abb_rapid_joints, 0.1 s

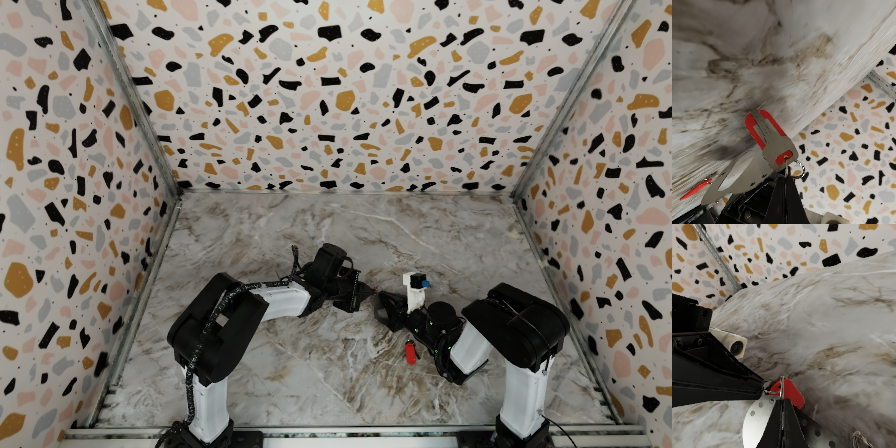R joints 32 114 20 82 -7 24, 330 -71 57, 75 62 -21, 51 -75 -42, 2. L joints -37 108 57 11 28 -110, 338 -36 69, 27 -78 -57, 77 -18 61, 2. Camera -115 75 875, 64 -2 -77, -1 -100 2
T_ROB_R: MoveAbsJ [31.9,113.8,19.6,81.7,-7.3,24.2], vmax, fine, tool0;
T_ROB_R: g_MoveTo 2.0;
T_ROB_L: MoveAbsJ [-36.5,108.2,57.1,10.9,27.8,-110.0], vmax, fine, tool0;
T_ROB_L: g_MoveTo 1.9;

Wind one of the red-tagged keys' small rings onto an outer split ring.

T_ROB_R: MoveAbsJ [31.9,114.2,19.6,82.4,-9.1,24.1], vmax, fine, tool0;
T_ROB_R: g_MoveTo 0.1;
T_ROB_L: MoveAbsJ [-36.5,108.3,57.5,10.9,27.1,-110.0], vmax, fine, tool0;
T_ROB_L: g_MoveTo 0.0;
